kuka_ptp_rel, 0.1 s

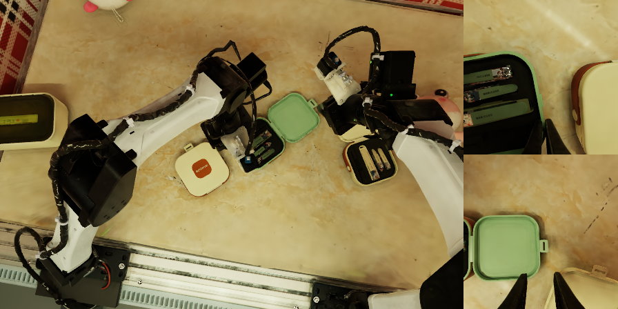R joints 12 106 75 -34 -15 -31, 418 -175 87, 34 34 -88, 70 -71 -1, 27. L joints -37 132 105 -68 19 107, 307 17 32, -27 -20 -94, -60 80 0, 3. Camera 153 -4 750, 18 3 -98, 16 -99 0

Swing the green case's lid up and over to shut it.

R: GRIP(25.8)
L: PTP_REL {A1 -0.01, A2 0.15, A3 0.07, A4 -0.02, A5 0.00, A6 0.00}
L: GRIP(0.0)
